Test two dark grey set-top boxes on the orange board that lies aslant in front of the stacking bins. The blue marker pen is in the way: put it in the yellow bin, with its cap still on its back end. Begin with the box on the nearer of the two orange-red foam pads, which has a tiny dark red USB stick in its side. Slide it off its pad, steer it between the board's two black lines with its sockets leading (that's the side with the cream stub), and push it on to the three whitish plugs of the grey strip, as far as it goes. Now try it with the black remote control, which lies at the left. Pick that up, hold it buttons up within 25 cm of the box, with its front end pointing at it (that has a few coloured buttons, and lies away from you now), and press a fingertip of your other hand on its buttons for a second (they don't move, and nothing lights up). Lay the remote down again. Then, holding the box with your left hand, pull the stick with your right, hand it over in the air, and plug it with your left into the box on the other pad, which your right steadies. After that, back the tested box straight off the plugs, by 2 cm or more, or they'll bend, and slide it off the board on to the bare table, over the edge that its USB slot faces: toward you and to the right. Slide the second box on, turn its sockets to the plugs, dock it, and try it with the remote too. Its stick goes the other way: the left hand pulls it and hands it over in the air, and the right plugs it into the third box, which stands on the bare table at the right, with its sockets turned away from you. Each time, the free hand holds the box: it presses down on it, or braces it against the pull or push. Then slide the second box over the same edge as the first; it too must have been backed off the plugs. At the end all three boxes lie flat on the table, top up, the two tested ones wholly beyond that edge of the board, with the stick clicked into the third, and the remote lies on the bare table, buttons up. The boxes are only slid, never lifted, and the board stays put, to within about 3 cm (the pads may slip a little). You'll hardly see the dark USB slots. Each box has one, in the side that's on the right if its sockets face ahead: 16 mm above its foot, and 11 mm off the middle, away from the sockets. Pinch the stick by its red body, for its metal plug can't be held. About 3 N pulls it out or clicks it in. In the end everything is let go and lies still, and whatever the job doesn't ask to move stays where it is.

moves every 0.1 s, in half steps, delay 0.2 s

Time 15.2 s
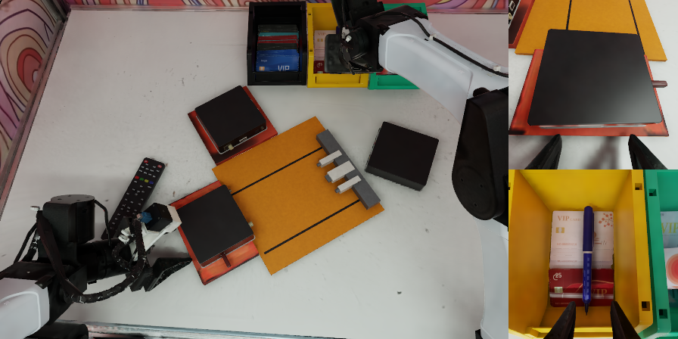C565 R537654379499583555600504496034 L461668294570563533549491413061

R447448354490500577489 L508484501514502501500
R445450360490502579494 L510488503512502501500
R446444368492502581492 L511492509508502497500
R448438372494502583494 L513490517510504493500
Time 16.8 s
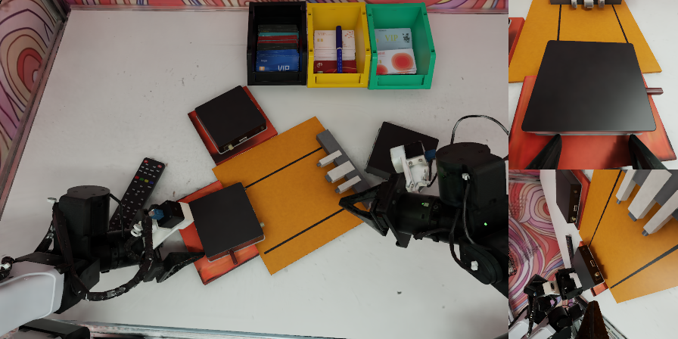C565 R526645305424553538546584473000 L468667297577556529538496408061

R488476497509494507500 L534478529510508495500
R488476497509494507500 L534478531510506495500
R490480499508496505500 L533478534510504495500
R494486498506498504500 L533478534510504495500
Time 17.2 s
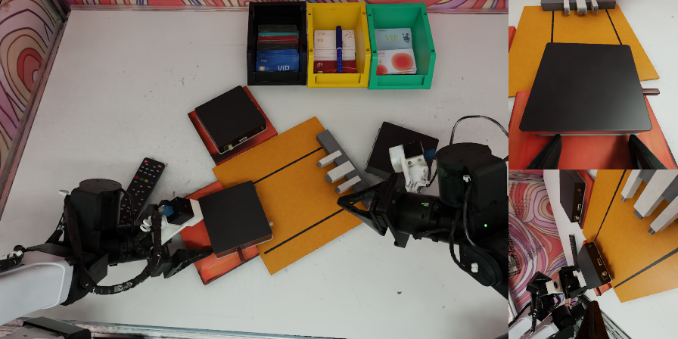C565 R525644304423551537545586474000 L471667298579556526534495406061

R496492500 L533480536510502497500
L535482535510502497500
L535482535510500497500
R502504500 L533484536510500497500
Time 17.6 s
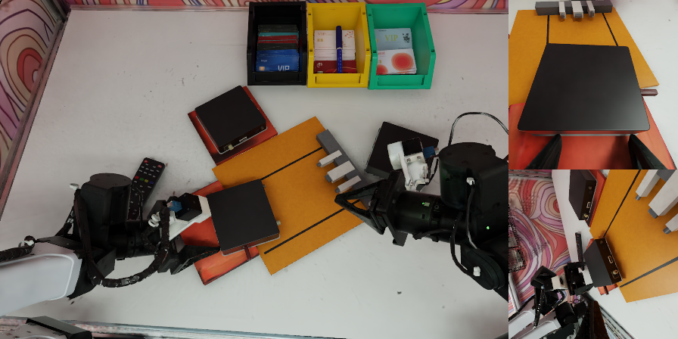C565 R524642304421549538543587477000 L475667299580555523531495405061

R502504500 L531488536510498499500
L531488536510496499500
L531490536510496499500
L531490536510496499500
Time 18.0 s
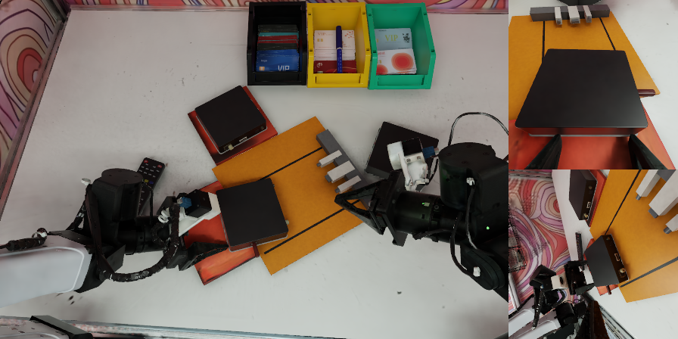C565 R524642304421549538543587477000 L478667300581555522529495405061

L531490538510494499500
L533490538510494499500
L535490537510492499500
L535492535508492499500
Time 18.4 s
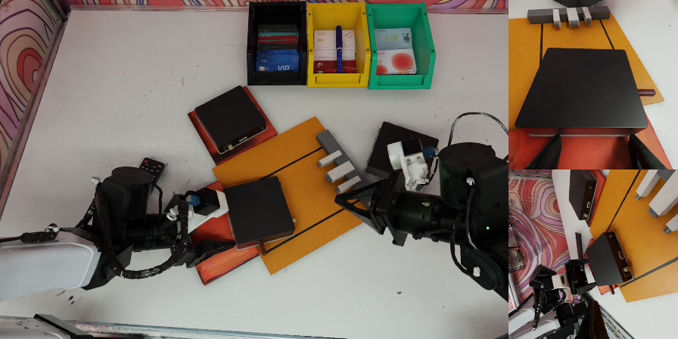C565 R524642304421549538543587477000 L481667301581554522529495405061

L535492535508492499500
L535494533506490500500
L532494532506490500500
L530496530506490500500
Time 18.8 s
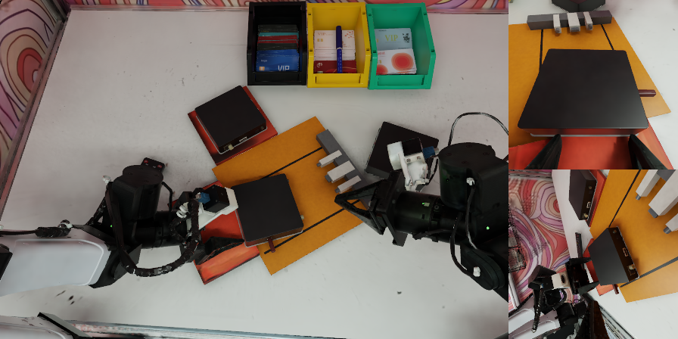C565 R524642304421549538543587477000 L485667303581554523530496405061

L524494528506490500500
L518494527506492500500
L512492525506492500500
L512492525506494500500
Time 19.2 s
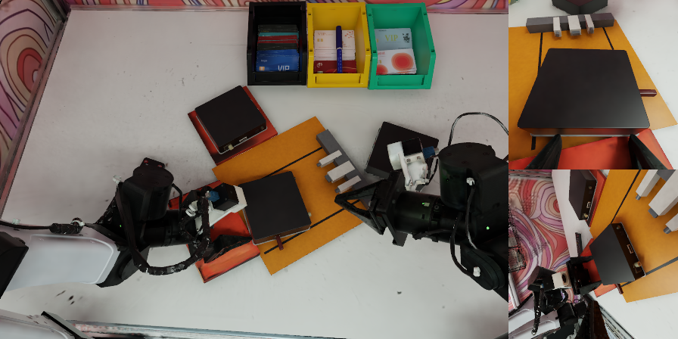C565 R524642304421549538543587477000 L488668304581554524531496405061

L512492525506494500500
L512492525506494500500
L508492523506494500500
L503492518506494500500
